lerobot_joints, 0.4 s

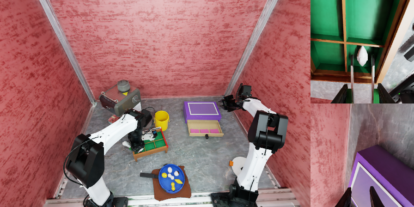R joints -19 121 96 -27 -27 61, 536 -412 134, 67 23 -71, -67 -24 -71, 23. L joints -32 99 78 -76 -5 37, 246 169 118, -5 15 -99, -94 -34 0, 40. Camera -99 62 803, 70 -1 -71, -4 -100 -2
{"right_j1.pos": -19.2, "right_j2.pos": 120.9, "right_j3.pos": 96.4, "right_j4.pos": -27.1, "right_j5.pos": -26.9, "right_j6.pos": 61.0, "right_grip.pos": 24, "left_j1.pos": -31.5, "left_j2.pos": 98.5, "left_j3.pos": 78.2, "left_j4.pos": -76.4, "left_j5.pos": -5.4, "left_j6.pos": 37.4, "left_grip.pos": 42}

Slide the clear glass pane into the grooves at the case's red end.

{"right_j1.pos": -19.2, "right_j2.pos": 120.9, "right_j3.pos": 96.4, "right_j4.pos": -27.1, "right_j5.pos": -26.9, "right_j6.pos": 61.0, "right_grip.pos": 25, "left_j1.pos": -32.0, "left_j2.pos": 98.5, "left_j3.pos": 91.1, "left_j4.pos": -89.5, "left_j5.pos": -5.0, "left_j6.pos": 36.8, "left_grip.pos": 41}
